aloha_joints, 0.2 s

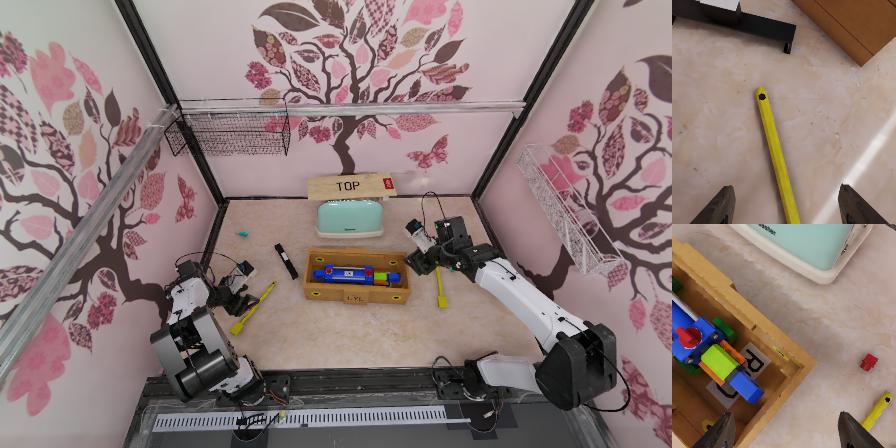R joints 18 74 59 -37 -10 -17, 323 -175 179, 53 34 -78, 60 -80 6, 64. L joints 33 81 47 -51 39 76, 251 344 87, 39 -49 -78, -72 -69 7, 63. Camera -128 71 888, 64 -1 -77, -2 -100 -1
[0.578, 1.418, 0.821, -0.895, 0.673, 1.330, 0.69, 0.310, 1.291, 1.029, -0.646, -0.168, -0.303, 0.70]

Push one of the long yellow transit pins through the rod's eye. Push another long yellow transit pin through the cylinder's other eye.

[0.725, 1.309, 0.707, -0.852, 0.744, 1.398, 0.69, 0.271, 1.217, 0.912, -0.641, -0.013, -0.163, 0.69]
